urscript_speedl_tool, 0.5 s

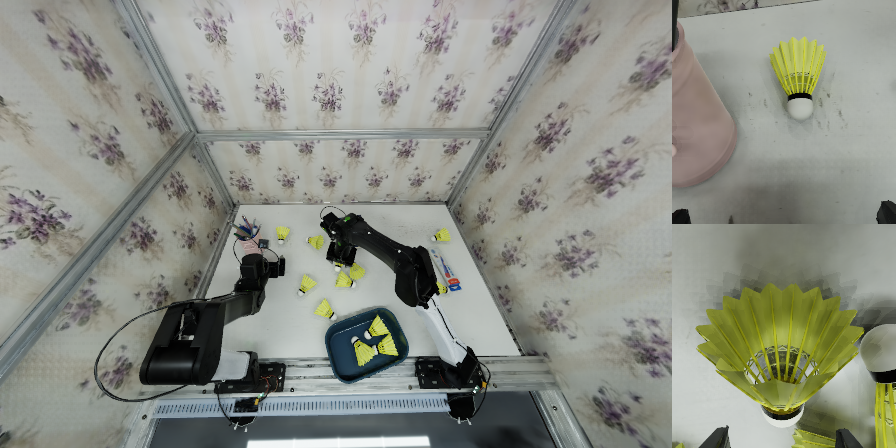R 18 737 422, -10 99 3, 96 10 -25, 49. L -255 713 433, -4 47 88, 100 9 -1, 89. Camera 791, 1 76 65, 100 -1 0

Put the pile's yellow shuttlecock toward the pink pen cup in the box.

speedl(in_tool([0.001, 0.000, 0.023, -0.01, 0.00, 0.00]), a=5) # right
rq_move(111) # right
speedl(in_tool([0.000, 0.000, 0.000, 0.00, 0.00, 0.00]), a=5) # left
rq_move(0) # left
